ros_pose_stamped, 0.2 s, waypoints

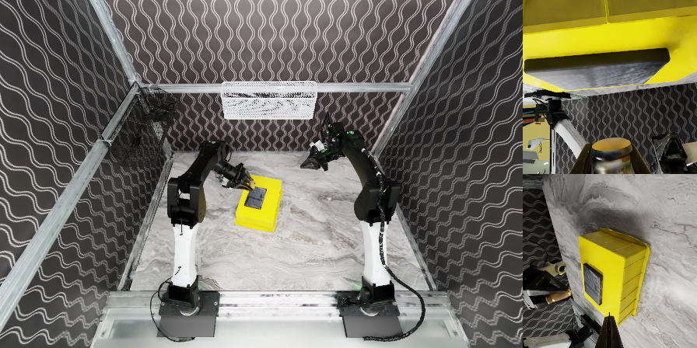R 487 -117 189, 10 73 -68, -12 -67 -73, 0. L 407 104 158, -18 -77 -61, 96 -27 7, 28. Camera -122 57 889, 63 0 -78, 0 -100 0
right_pose: {position: {x: 0.4874, y: -0.1175, z: 0.1889}, orientation: {x: -0.914, y: 0.074, z: -0.022, w: 0.399}}
right_gripper: {position: 0.0000}
left_pose: {position: {x: 0.4068, y: 0.1041, z: 0.1578}, orientation: {x: 0.725, y: 0.527, z: -0.333, w: 0.291}}
left_gripper: {position: 0.0280}

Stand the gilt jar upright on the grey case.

right_pose: {position: {x: 0.4873, y: -0.1173, z: 0.1891}, orientation: {x: -0.914, y: 0.074, z: -0.023, w: 0.399}}
right_gripper: {position: 0.0002}
left_pose: {position: {x: 0.4084, y: 0.0931, z: 0.1489}, orientation: {x: 0.694, y: 0.543, z: -0.372, w: 0.290}}
left_gripper: {position: 0.0228}
